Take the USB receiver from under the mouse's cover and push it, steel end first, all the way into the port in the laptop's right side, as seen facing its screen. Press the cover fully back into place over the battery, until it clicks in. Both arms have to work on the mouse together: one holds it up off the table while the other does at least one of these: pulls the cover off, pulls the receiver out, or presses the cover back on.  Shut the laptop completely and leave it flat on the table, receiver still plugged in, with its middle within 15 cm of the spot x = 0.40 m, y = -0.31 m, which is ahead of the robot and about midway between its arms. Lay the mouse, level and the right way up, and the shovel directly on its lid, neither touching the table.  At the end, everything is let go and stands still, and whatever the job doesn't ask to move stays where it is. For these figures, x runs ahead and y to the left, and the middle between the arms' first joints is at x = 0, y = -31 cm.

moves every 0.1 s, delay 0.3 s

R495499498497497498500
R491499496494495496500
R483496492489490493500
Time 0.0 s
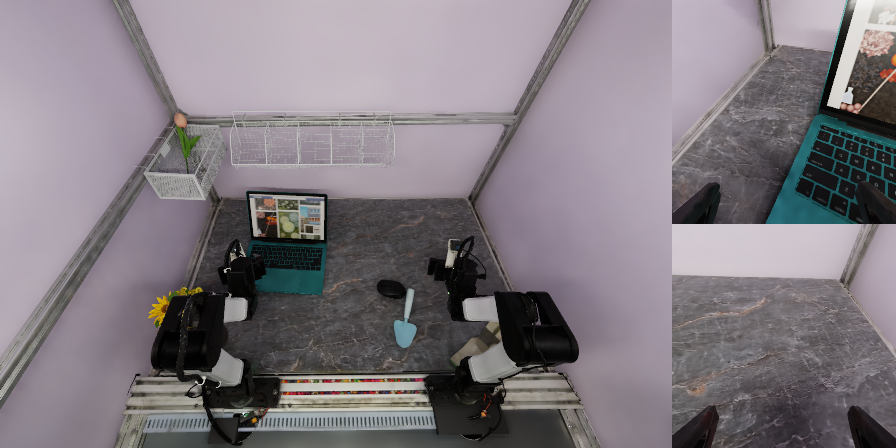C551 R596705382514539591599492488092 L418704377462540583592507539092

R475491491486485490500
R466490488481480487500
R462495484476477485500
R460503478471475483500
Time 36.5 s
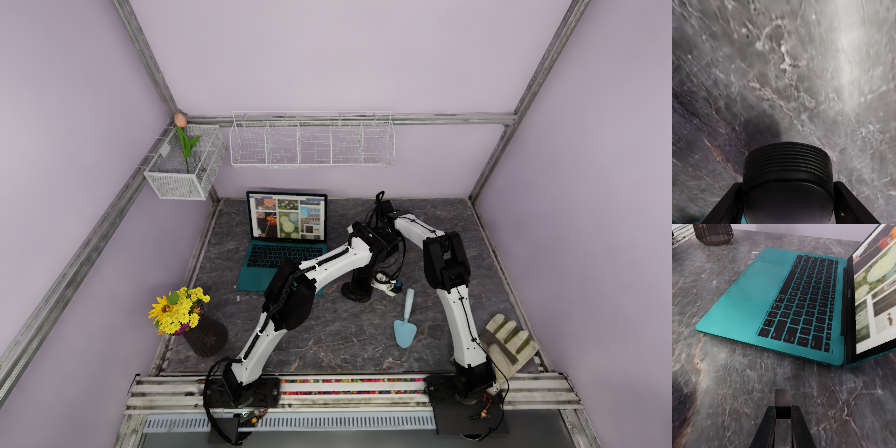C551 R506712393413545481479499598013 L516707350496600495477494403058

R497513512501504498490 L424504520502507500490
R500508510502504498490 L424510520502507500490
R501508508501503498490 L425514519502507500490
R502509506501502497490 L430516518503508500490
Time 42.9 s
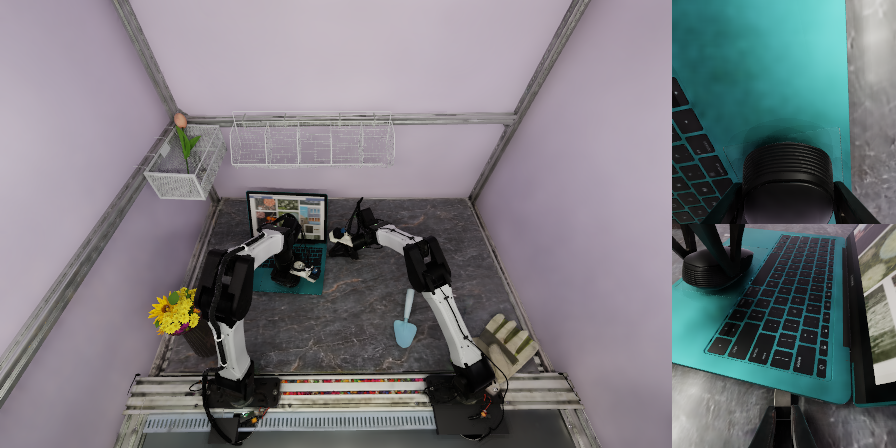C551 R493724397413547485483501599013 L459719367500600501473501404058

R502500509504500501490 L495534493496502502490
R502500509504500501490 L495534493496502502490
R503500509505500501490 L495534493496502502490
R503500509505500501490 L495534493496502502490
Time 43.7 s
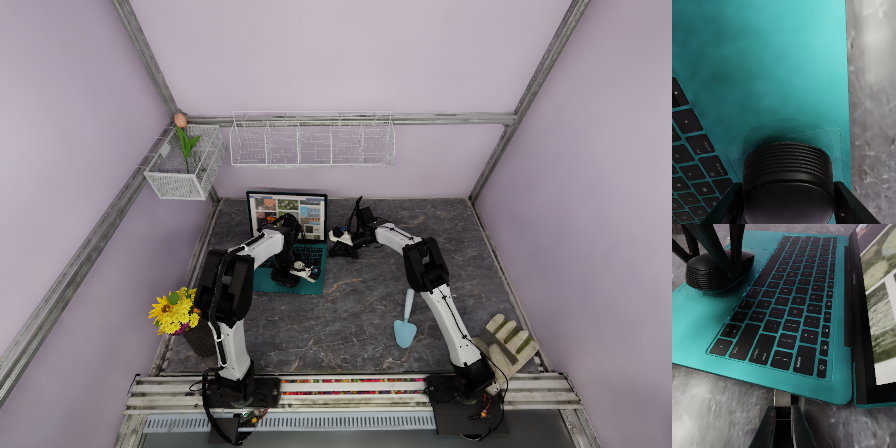C551 R493724397413547482482504598013 L459719367500600501473501404058

R503500507505500501490 L495534493496502502490
R503500507505500501490 L495534493496502502490
R503500507505501501490 L495534493496502502490
R502500506504500501490 L495534493496502502490
R503500506504501501490 L495534493496502502490
R503500506503501501490 L496534493496502502490
R503500505503501501490 L495534493496502502490
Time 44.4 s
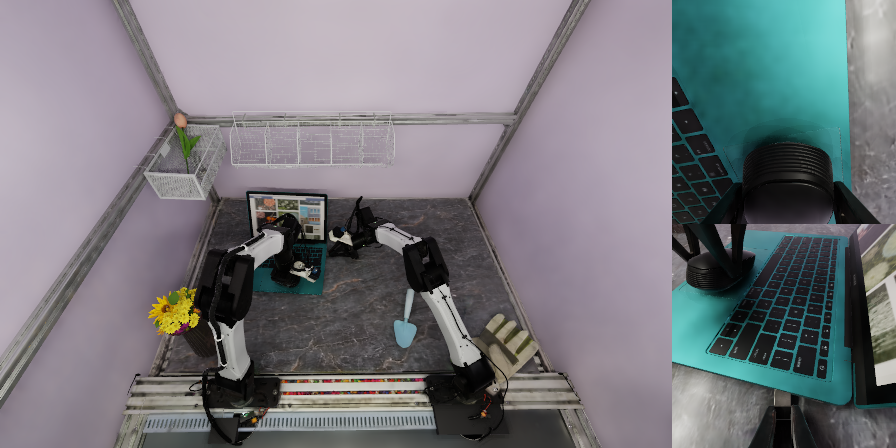C551 R493724397413546482481503598013 L459719367500600501473501404058

R503500506503501500490 L495534493496502502490
R504500505503501500490 L495534493496502502490
R504500506503501500490 L495534493496502502490
R504500505503501500490 L495534493496502502490
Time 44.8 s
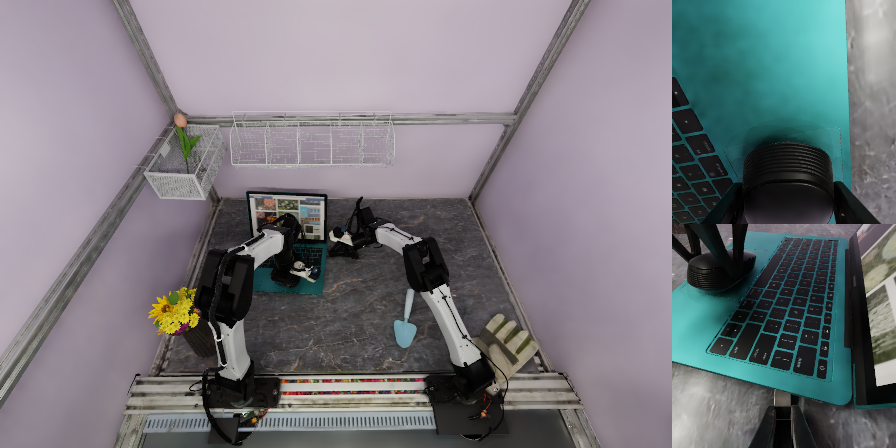C551 R493724397413546482481502598013 L459719367500600501473501404058

R504500503503505499490 L495534493496502502490
R502499501503510498490 L495534493496502502490
R500497498502514496490 L495534493496502502490
R499496497499517494490 L495534493496502502490
R498496496497517494490 L495534493496502502490
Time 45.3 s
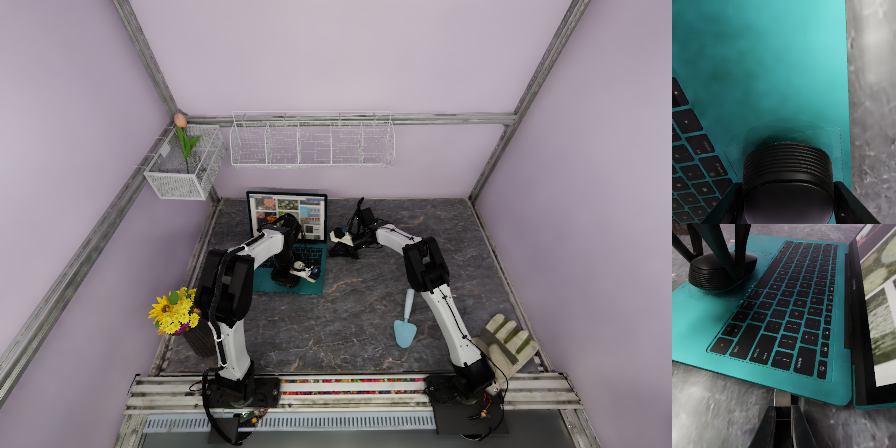C551 R493724397411543483481499598013 L459719367500600501473501404058

R496495494497516494490 L495534493496502502490
R494495492496514495490 L496534493496502502490
R491494491496512495490 L495534493496502502490
R488494490495508496490 L495534493496502502490
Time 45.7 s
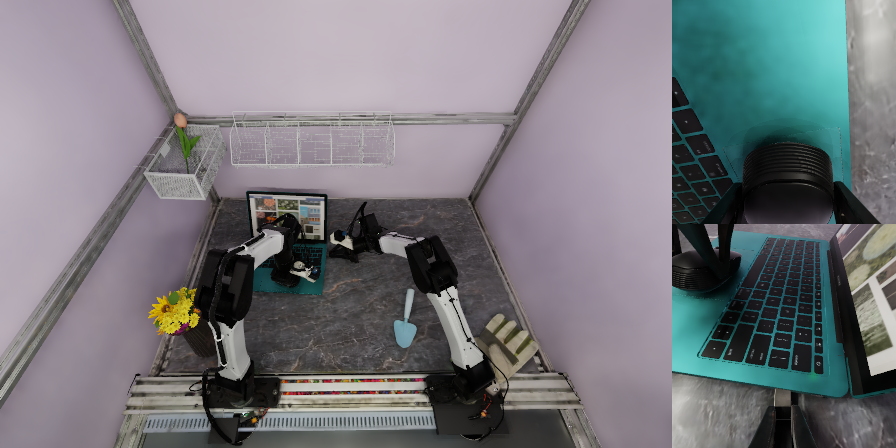C551 R493724396411545497494496600013 L459719367500600501473501404058

R485494489494503497490 L495534493496502502490
R485494489494500498490 L495534493496502502490
R486494489494499498490 L495534493496502502490
R485494490497500498490 L495534493496502502490
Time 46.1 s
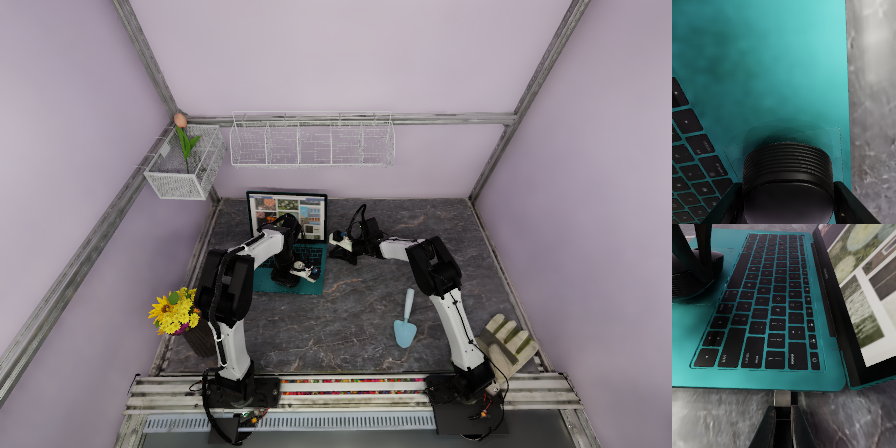C551 R493724396412548505505498600013 L459719367500600501473501404058

R485494491500501499490 L495534493496502502490
R485494493503502499490 L495534493496502502490
R484494494506503499490 L495534493496502502490
R484494493504502499490 L495534493496502502490
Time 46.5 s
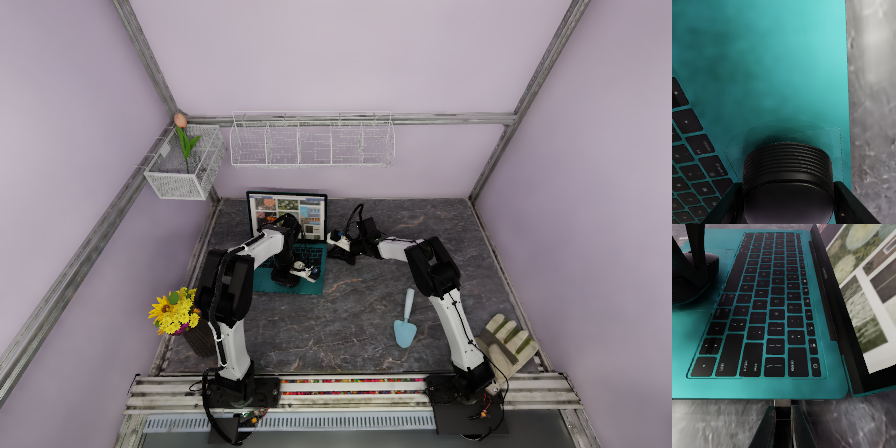C551 R492724396413549506507500600013 L459719367500600501473501404058

R484494493503501498490 L495534493496502502490
R484494492501499498490 L495534493496502502490
R484494491499498498490 L495534493496502502490
R484494491499498498490 L495534493496502502490
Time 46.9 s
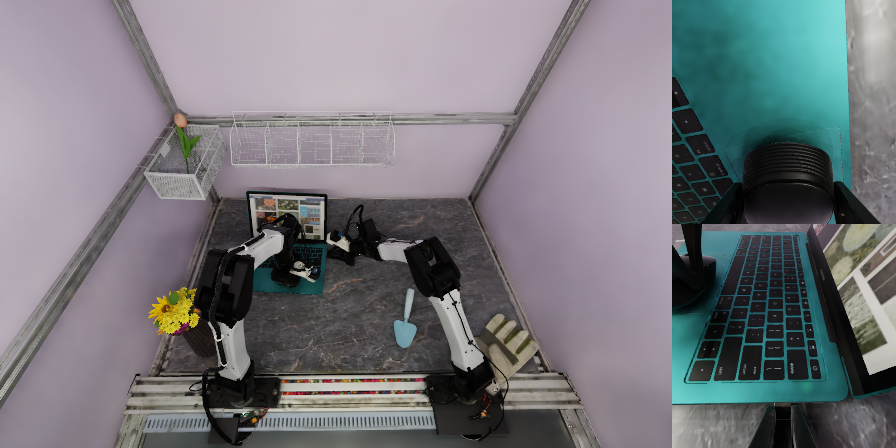C551 R491724396413548508508499600013 L459719367500600501473501404058

R484494491 L495534493496502502490
R483494492 L496534493496502502490
R482494492 L495534493496502502490
R481494492 L495534493496502502490
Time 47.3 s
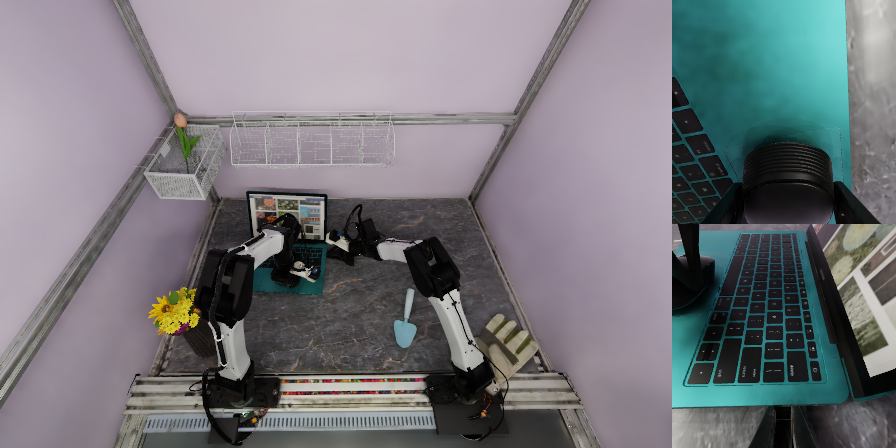C551 R491724396413549508509500600013 L459719367500600501473501404058

R480494492 L495534493496502502490
R480494492 L495534493496502502490
R479494492 L495534493496502502490
R479494492502497500490 L495534493496502502490
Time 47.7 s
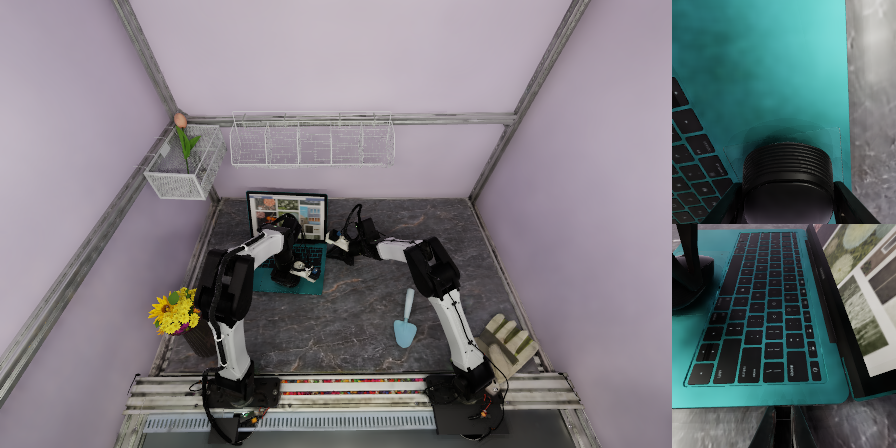C551 R491724396414550508509501600013 L459719367500600501473501404058

R478494492502497500490 L495534493496502502490
R478494493502497500490 L495534493496502502490
R477494493502497501490 L495534493496502502490
R477494492503497501490 L495534493496502502490
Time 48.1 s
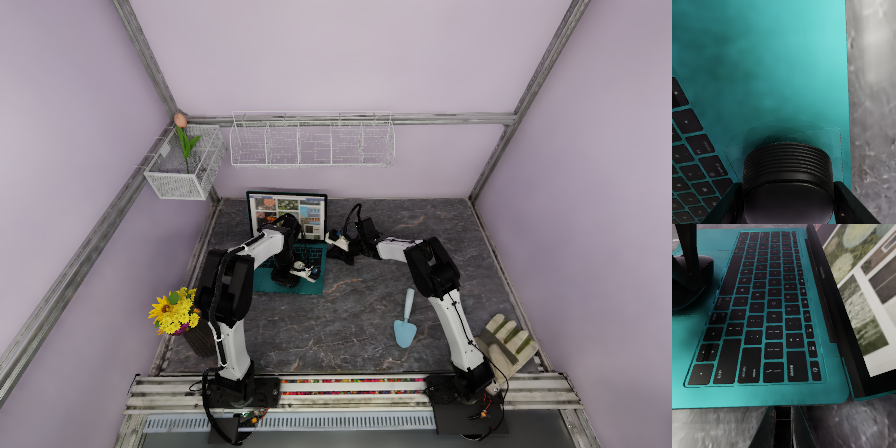C551 R491724396414551507509501600013 L459719367500600501473501404058

R477494492503497501490 L495534493496502502490
R476494493503497501490 L496534493496502502490
R476494493503497501520 L495534493496502502490
R477494493503497501520 L495534493496502502490
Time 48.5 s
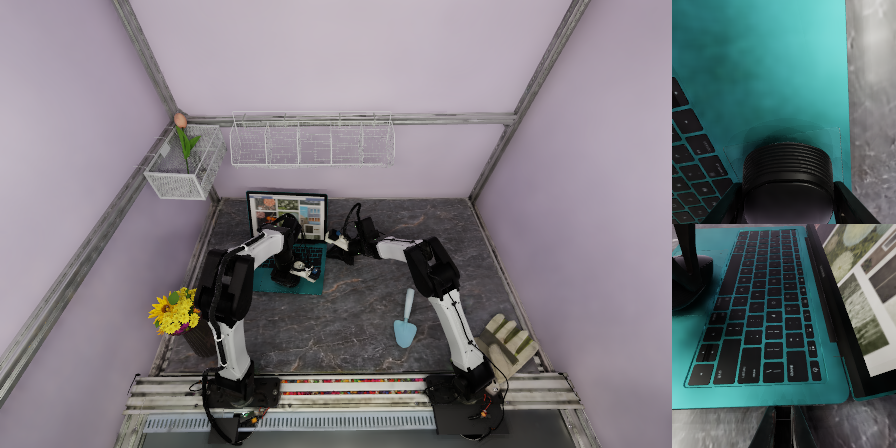C551 R491724396414551507509502600013 L459719367500600501473501404058

R477494492503497501516 L495534493496502502490
R478495486501495502500 L496534493496502502490
R478495486500495502500 L496534493496502502490
R478495486501495502500 L495534493496502502490
R482496488500496502500 L495534493496502502490
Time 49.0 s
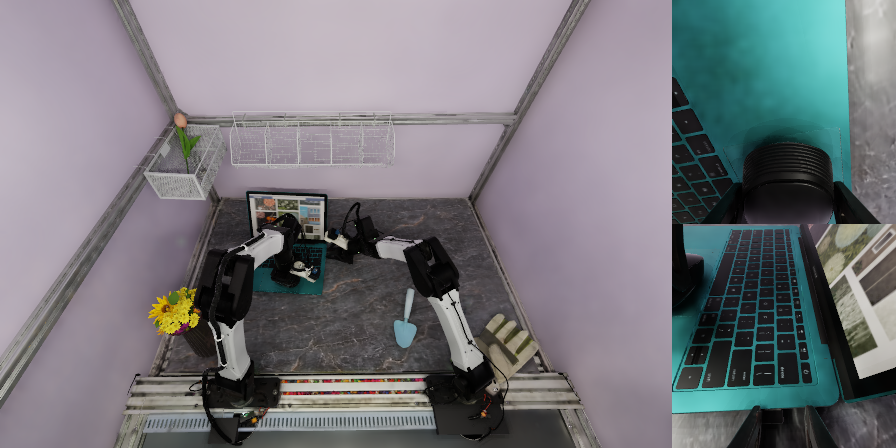C551 R491723397415552510511500599032 L459719367500600501473501404058

R486498490499497501500 L495534493496502502490
R490499492499497501500 L495534493496502502490
R494501494498498501500 L495534493496502502490
R502496493498498501513 L495523493496502502490
R510492492498498501513 L495512493496502502490
R515477494495498503508 L495497493496502502490
R520461496492498504500 L495483493496502502490
R516450507488498510500 L495469488497503502490
R510443517485499516500 L494459482497503502490
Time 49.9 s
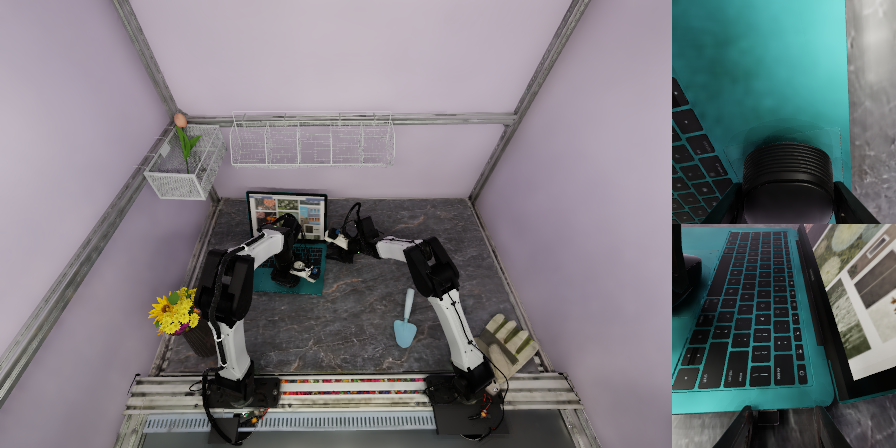C551 R491724398415551510511498599044 L459719367500600501473501404058

R502443523483499520500 L492465459497506502490
R498454520478499520500 L491472441498509502490
R497471517474498520500 L492483426497512502490
R498482516471498519500 L492492421495513503490
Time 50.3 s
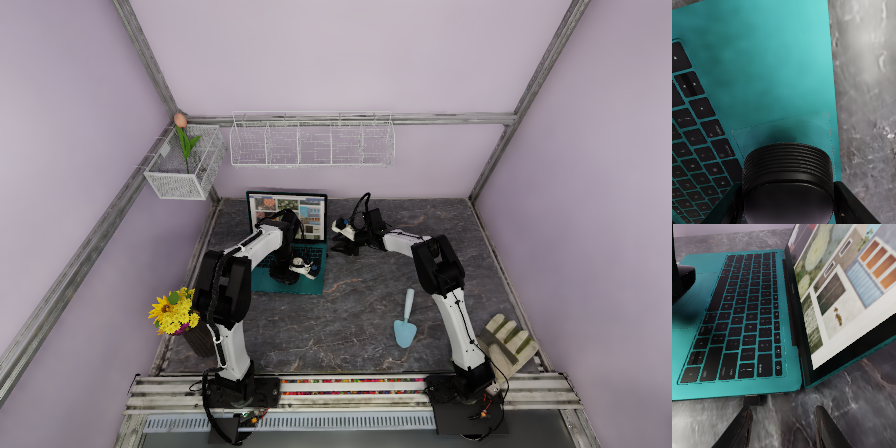C551 R496713405411544510513504599045 L458712366500600500472500404058

R500481518471498519505 L492497435496511503490
R500473522473498519505 L492499448497509502490
R500469520478498518500 L493501467498506502490
R500470516481498516500 L494503480497504502490
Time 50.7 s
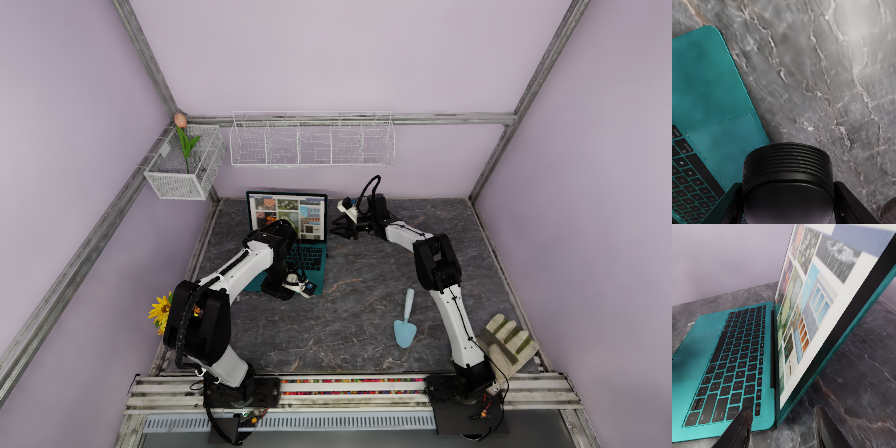C551 R494704414404526507513522597046 L457704346500600500463500407058

R500480506485497510500 L495504489497503503490
R500488500489497505500 L495505490497503503490
R500493497492497502500 L495505490497503503490
R500496497494497501500 L494505490497502503490
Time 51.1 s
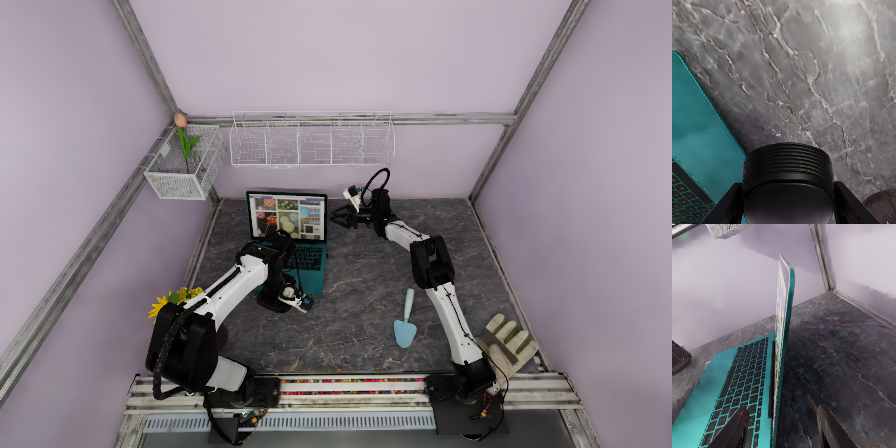C551 R494697423401510506509540591049 L457703338500600501459501409058

R500497497495498500500 L494504492497502502490
R501499497495498500500 L496502494
R501501498496499500500 L497500497
R501502498497499500500 L498500499
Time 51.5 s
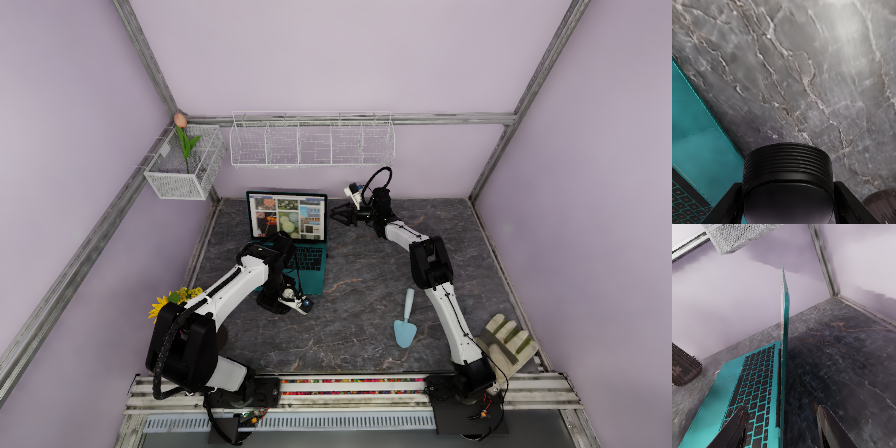C551 R494695423400507504507545589049 L457704337499600499458499409058

R501502499
hold
hold
hold
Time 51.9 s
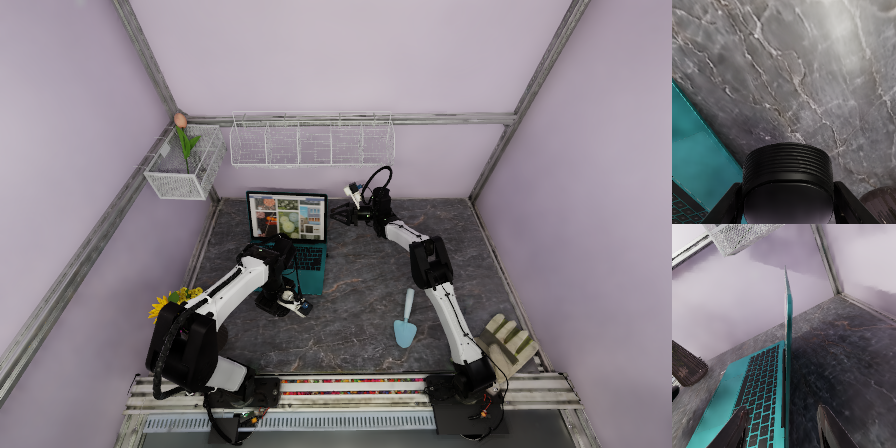C551 R494694422400506502505547588049 L456704336498600498456497410058

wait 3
R489502501
R479503501
R470503502499501499500
R464503501
R470501499
R480500499
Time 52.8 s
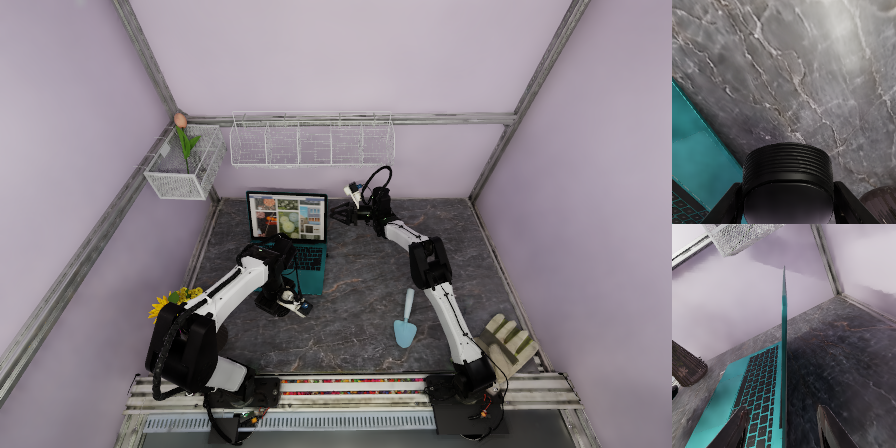C551 R493695423400506502505547588049 L456704336498600498456497410058

R492501502498502499500
R496500504
R498500505
R498500504
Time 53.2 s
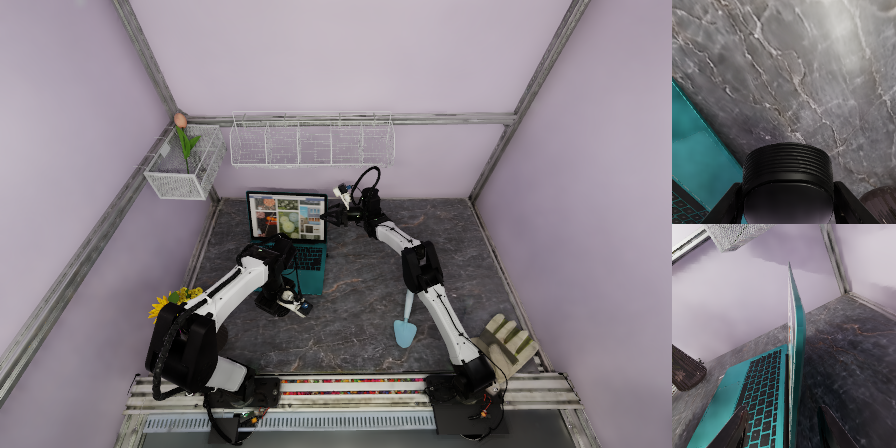C551 R484696422400507500503548588049 L456704336498600498456497410058

R499499503499502500460
R499499502500501500460
R499499501500500500470
R499499500500500500490
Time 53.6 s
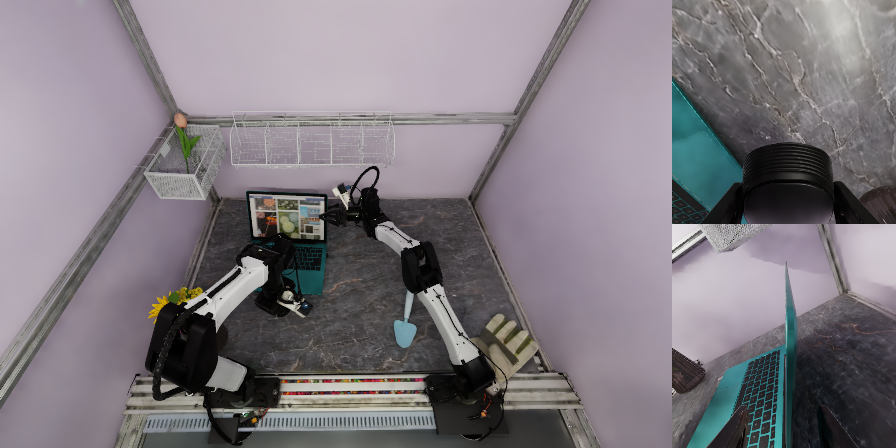C551 R484696422400507501505548587040 L456704336498600498456497410058

R499498498
R500497498
R500497499
R500495494504500500498
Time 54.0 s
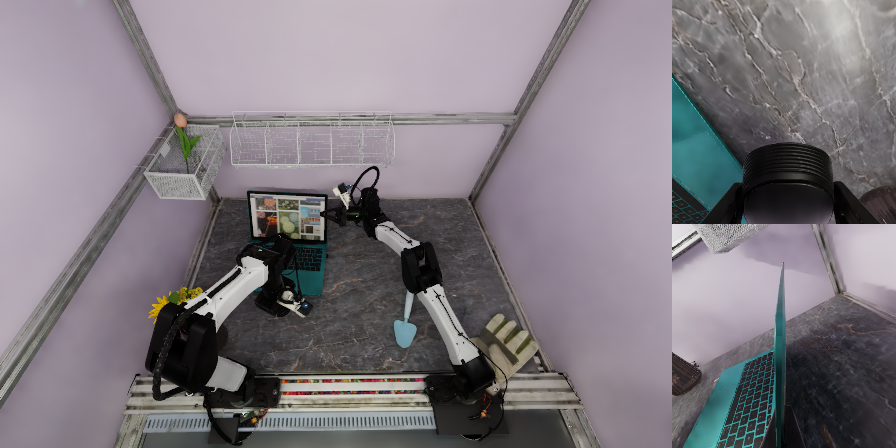C551 R484696423400507503506548588003 L456704336498600498456497410058

R500493489509500499498
R500490479518500499498
R498487472526499498498
R496486466534498498498
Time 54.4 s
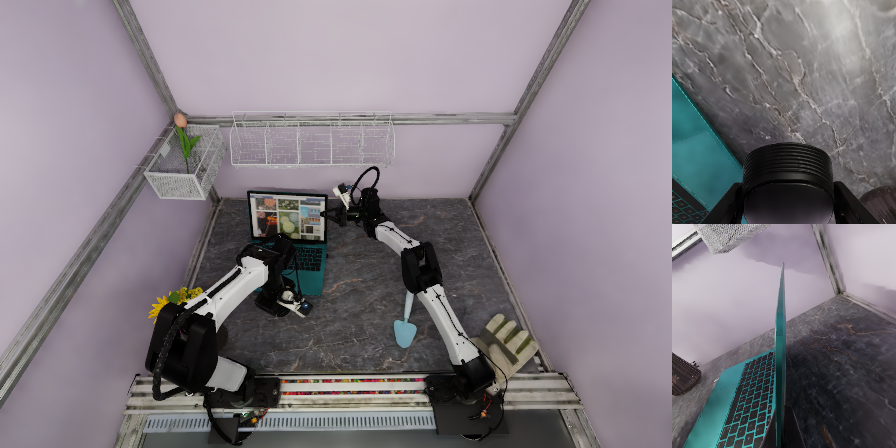C551 R485696423400507503506548588003 L456704336498600498456497410058

R493486462539497498498
R498485465536497499498
R503485469531497499498
R514485478522496500498
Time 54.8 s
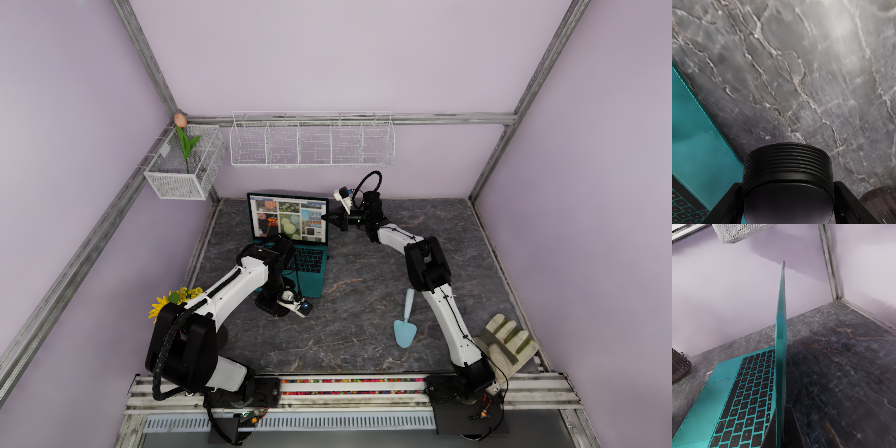C551 R486694417401509507510532594003 L456704336498600498456497410058

R524484484515496500498
R533484486511495500498
R542485487509494501498
R549485489508494501498
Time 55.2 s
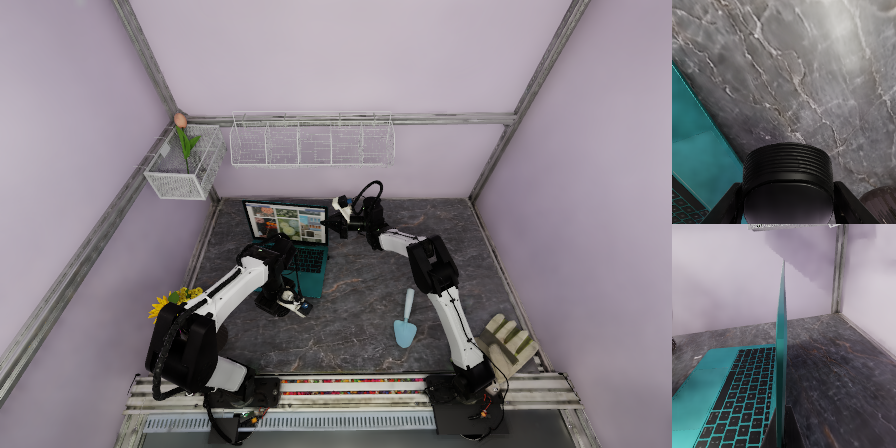C551 R486692410401509510511511599003 L456704336498600498456497410058

R552485489507493501498
R553484489507494501498
R500500500500500500498
R500500500
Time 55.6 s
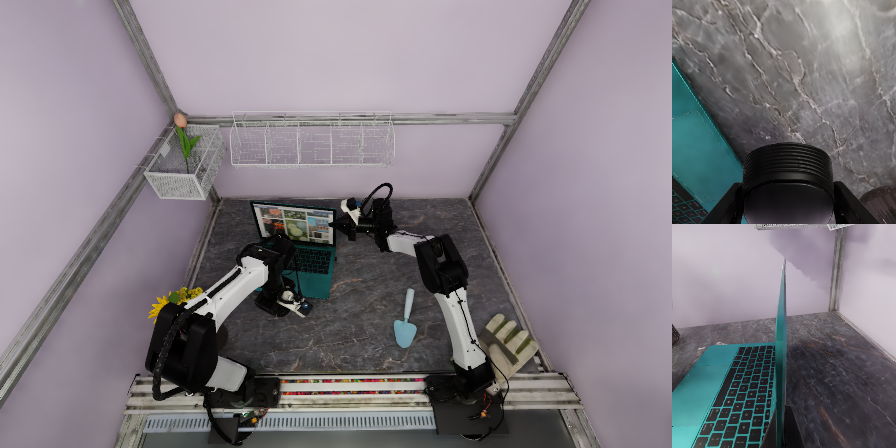C551 R494692408401510510511508599003 L456704336498600498456497410058

R496499502
R499498502
R499498502
R499498502
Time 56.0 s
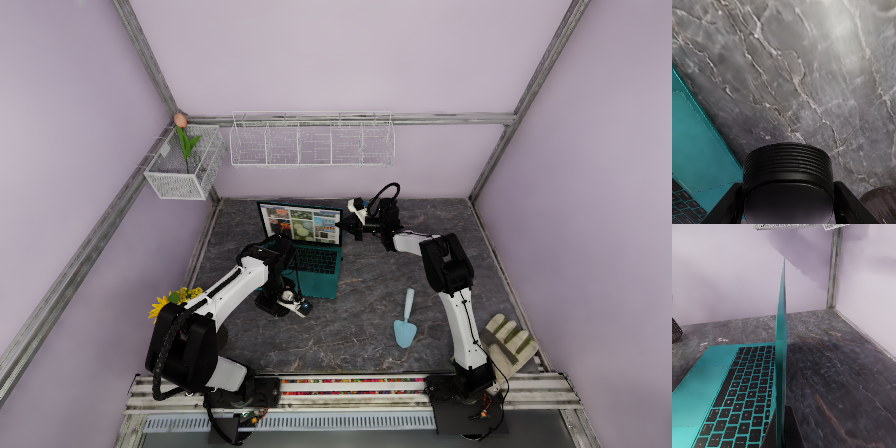C551 R498692408401510511512508599003 L456704336498600498456497410058

R501491502
R504483502
R510479500
R516476498
R522476496
R530477495
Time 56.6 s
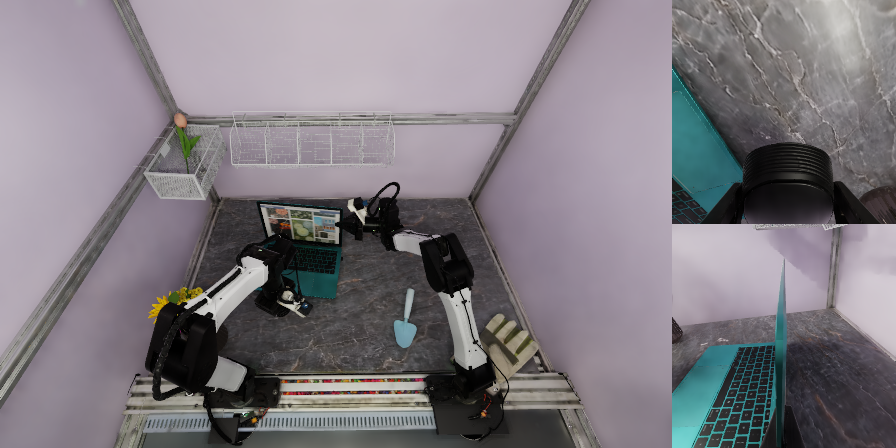C551 R498692408401511511511509599003 L456704336498600498456497410058

R536476494
R538477493
R538476492503498502498
R537476491504497502498
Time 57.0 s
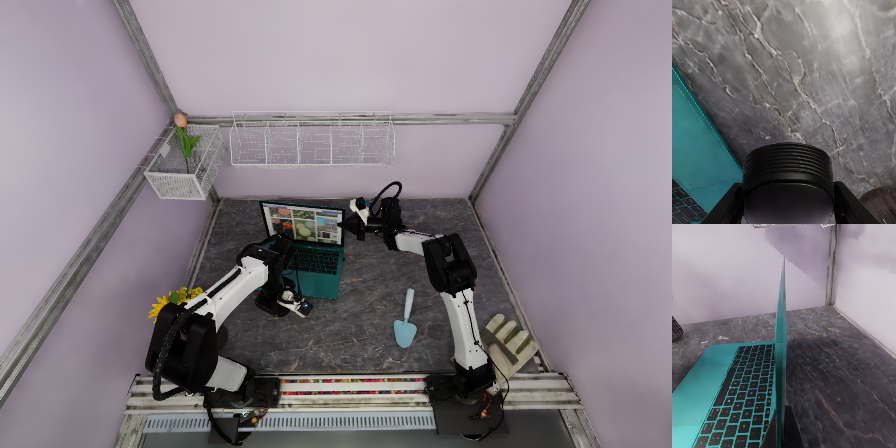C551 R502692408401512512513510599003 L456704336498600498456497410058

R536476489505496503498
R535475488505496503498
R535475487505495503498
R533475486506495503498
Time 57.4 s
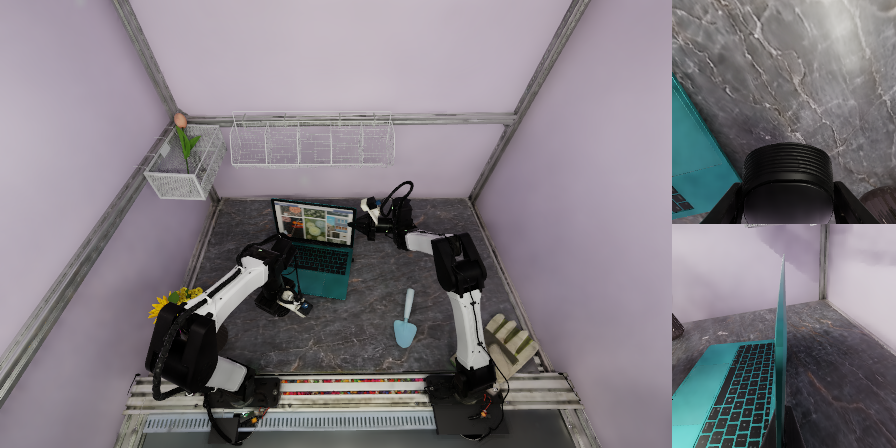C551 R511692408402513514516512598003 L456704336498600498456497410058

R526475486506494503498
R521478485506494503498
R517481485506493503498
R515482484506493503498
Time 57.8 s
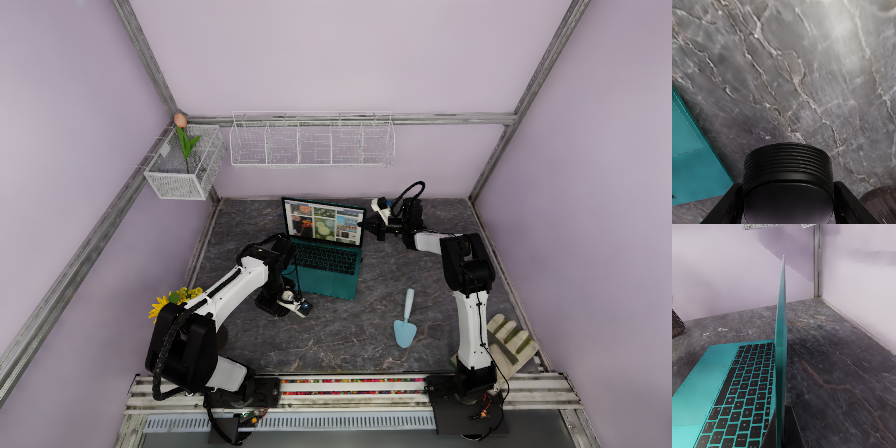C551 R519692408402513516518513598003 L456704336498600498456497410058

R512485485506493503498
R510488486506493503498
R508490486506493503498
R507493486506493503498
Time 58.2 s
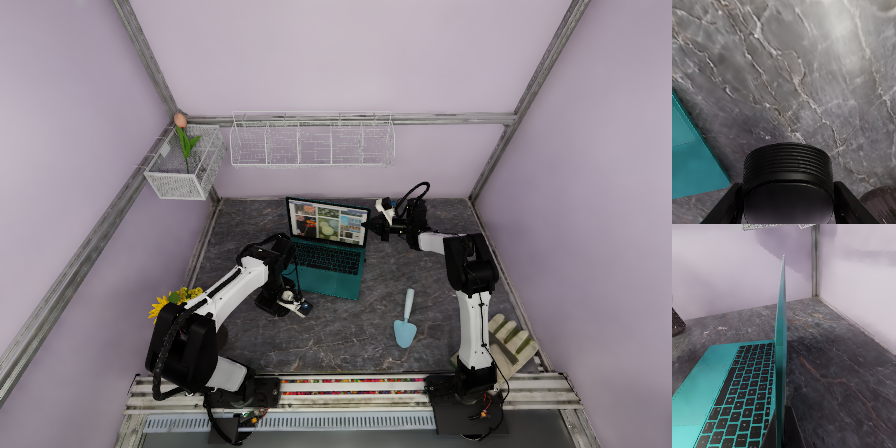C551 R522692408402513517518513597003 L456704336498600498456497410058

R506494486506493502498
R506494487506493502498
R506494487506493502498
R506494487506493502498
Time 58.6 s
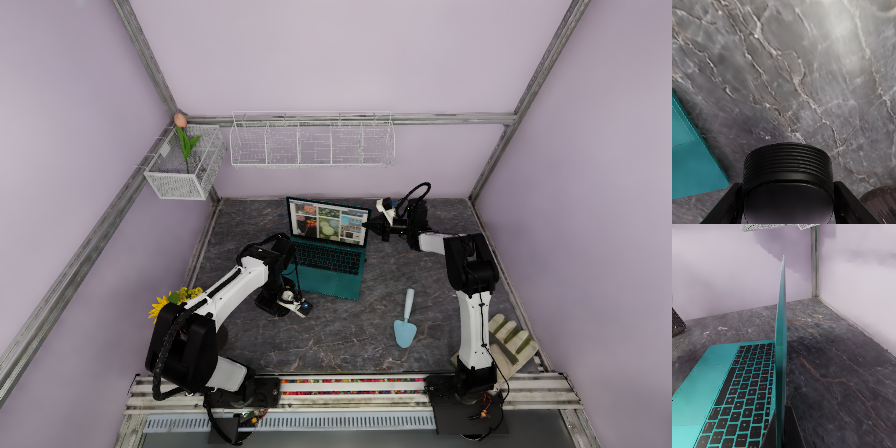C551 R523692408402513517518513597003 L456704336498600498456497410058

R506494487506493502498
R506494487506493502498
R506494487505493502498
R505494488505493502498
R505495489504494502498
